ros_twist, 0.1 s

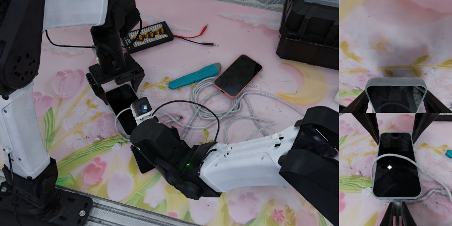R 193 136 50, 56 56 -62, 70 -72 -2, 9. L 293 235 47, -14 -9 -99, 70 -71 -4, 74. Camera -126 -15 720, 50 15 -85, 26 -96 -1

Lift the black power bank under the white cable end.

right_twist: {linear: {x: 0.005, y: 0.010, z: 0.019}, angular: {x: 0.10, y: -0.04, z: -0.03}}
right_gripper: {position: 0.000}
left_twist: {linear: {x: -0.016, y: -0.020, z: -0.001}, angular: {x: -0.10, y: 0.06, z: -0.05}}
left_gripper: {position: 0.032}
